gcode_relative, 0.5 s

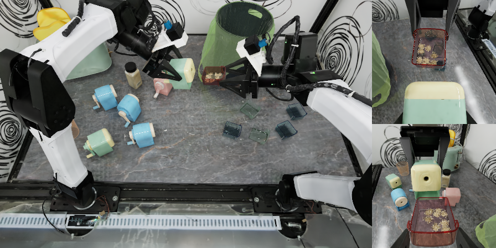R 283 -109 241, 26 92 -29, 96 -28 -4, 54. L 307 20 240, -20 -81 -56, -97 23 2, 54. Camera -129 -1 703, 49 0 -87, 1 -100 0

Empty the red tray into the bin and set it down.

T1 G91 G1 X40.1 Y-21.4 Z37.1 A0.8 B5.2 C-6.7 S50.4
T2 G91 G1 X-16.0 Y0.8 Z-16.8 A1.7 B-0.1 C2.3 S40.3
